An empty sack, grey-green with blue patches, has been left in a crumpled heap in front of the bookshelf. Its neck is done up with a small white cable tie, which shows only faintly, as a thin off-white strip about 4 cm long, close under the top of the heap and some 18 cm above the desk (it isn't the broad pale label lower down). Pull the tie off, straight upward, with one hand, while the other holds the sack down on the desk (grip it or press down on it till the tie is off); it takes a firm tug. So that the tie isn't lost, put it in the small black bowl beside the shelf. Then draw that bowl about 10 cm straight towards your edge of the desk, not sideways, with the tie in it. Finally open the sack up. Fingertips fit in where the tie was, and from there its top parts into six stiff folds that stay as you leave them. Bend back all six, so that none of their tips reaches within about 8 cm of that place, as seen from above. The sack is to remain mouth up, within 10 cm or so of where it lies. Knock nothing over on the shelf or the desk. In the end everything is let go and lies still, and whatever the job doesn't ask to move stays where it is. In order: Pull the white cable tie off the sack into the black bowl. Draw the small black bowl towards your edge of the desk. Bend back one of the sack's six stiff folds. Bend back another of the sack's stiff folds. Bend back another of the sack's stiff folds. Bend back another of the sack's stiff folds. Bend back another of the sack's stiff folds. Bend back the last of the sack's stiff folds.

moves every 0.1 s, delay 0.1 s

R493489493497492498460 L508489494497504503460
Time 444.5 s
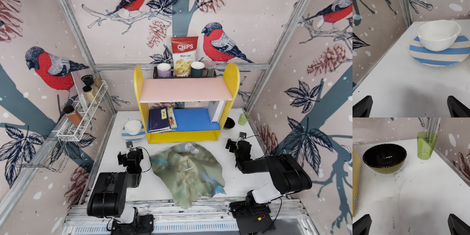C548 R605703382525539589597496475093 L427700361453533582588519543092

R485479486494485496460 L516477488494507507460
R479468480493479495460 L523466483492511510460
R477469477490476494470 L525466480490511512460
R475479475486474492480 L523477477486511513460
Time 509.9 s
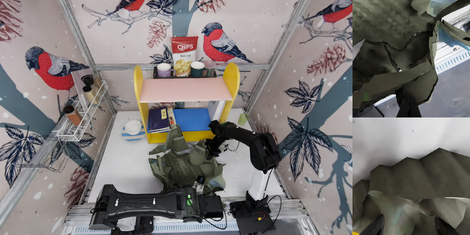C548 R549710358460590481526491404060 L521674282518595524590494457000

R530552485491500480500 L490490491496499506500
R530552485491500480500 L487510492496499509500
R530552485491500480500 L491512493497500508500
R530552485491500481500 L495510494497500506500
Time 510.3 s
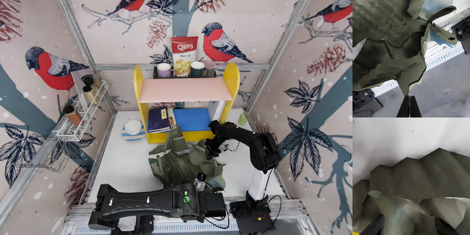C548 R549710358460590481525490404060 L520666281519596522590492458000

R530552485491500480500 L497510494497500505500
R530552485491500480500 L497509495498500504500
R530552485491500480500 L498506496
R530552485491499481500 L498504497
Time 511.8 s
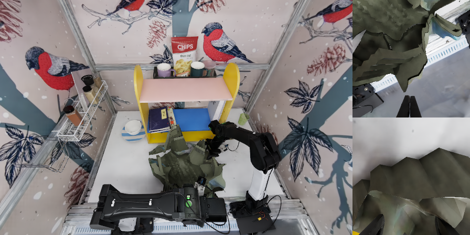C548 R550709359461590482525492404061 L519667276517597519590492457000

R523478497504499501500 L498481496501498491500
R534479493503499500500 L499482497502498491500
R539483490502499499500 L499482497502499491500
R531492486 L500483499502499492500
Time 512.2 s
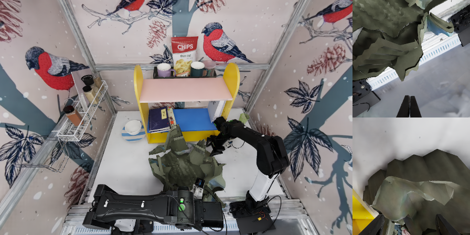C548 R555701361458590491524501403061 L518665274522596519590488457000

R527499483497497498500 L500484501502498493500
R525503483496497498500 L500485501502498493500
R525502483496497498500 L501484501502499493500
R523501485497498499500 L501484502502499493500
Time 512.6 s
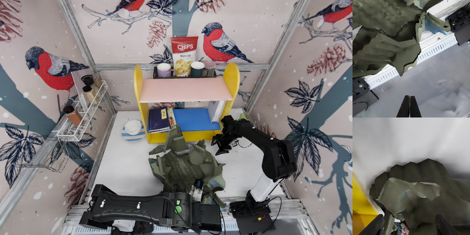C548 R563697360458591494524505403061 L518663273524595518589485458000

R519501485497498499500 L501484502503499493500
R516503485496498499500 L501484502503499493500
R514504486495498499500 L501484502503499493500
R514504486495498499500 L501484503502499493500
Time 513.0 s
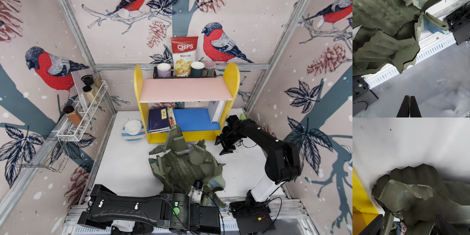C548 R567695360458591495524506403061 L517662272525595519589485458000

R514503486496498499500 L501484504502499493500
R513503487496499499500 L501485503502499494500
R510504487496499499500 L501485503502499494500
R507506487495499499500 L501486503502499494500
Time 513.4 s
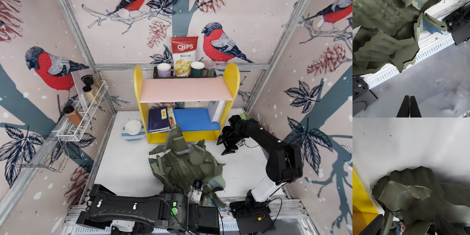C548 R569694359458591496524507403061 L517662272526595519589484458000

R506507488495499499500 L501487504502499494500
R505507488495499499500 L501487504502499494500
R505507488495499499500 L501488504502499495500
R505506490496499499500 L502489503502499495500
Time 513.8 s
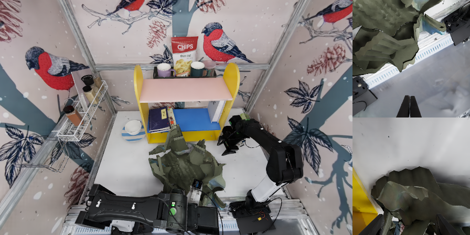C548 R570695358458591494525505403061 L517660272528594520589482458000

R503503494 L502493502501499497500
R502501497 L501498501
hold
hold
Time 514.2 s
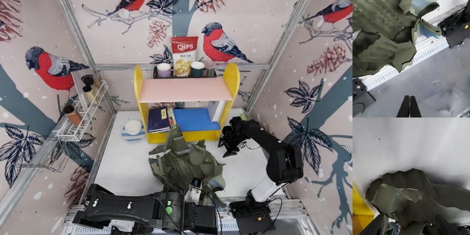C548 R570696356459591492526503403061 L517658273531593521589480458000

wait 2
L501500500500500500540
L501500500500500500540
L501500500500500500535
L501500500500500500511
